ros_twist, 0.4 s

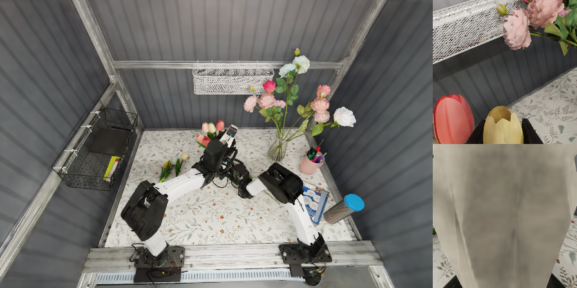R 428 66 76, 72 69 -11, 69 -72 0, 61. L 435 5 300, 92 -38 -3, -37 -87 -33, 33. Camera -110 74 887, 64 -1 -77, -2 -100 0

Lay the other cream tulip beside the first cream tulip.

right_twist: {linear: {x: 0.000, y: 0.000, z: 0.000}, angular: {x: 0.00, y: 0.00, z: 0.00}}
right_gripper: {position: 0.057}
left_twist: {linear: {x: -0.002, y: -0.008, z: 0.038}, angular: {x: 0.00, y: 0.01, z: 0.01}}
left_gripper: {position: 0.015}
